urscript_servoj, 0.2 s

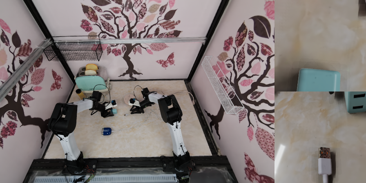R joints 21 132 92 -41 -58 -71, 367 -11 38, -23 82 -52, 97 19 -14, 23. L joints -9 112 66 -27 32 60, 375 154 23, 16 -55 -82, -96 -28 0, 55. Camera -123 -56 869, 64 0 -77, -2 -100 -1
servoj([0.3650, 2.3099, 1.6006, -0.7183, -1.0132, -1.2399]) # right
rq_move(190) # right
servoj([-0.1532, 1.9479, 1.1513, -0.4736, 0.5595, 1.0389]) # left
rq_move(98) # left

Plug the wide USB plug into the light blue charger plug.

servoj([0.4190, 2.3124, 1.5746, -0.5993, -1.0020, -1.1503]) # right
rq_move(186) # right
servoj([-0.1210, 1.9603, 1.1236, -0.4238, 0.6596, 1.0726]) # left
rq_move(96) # left
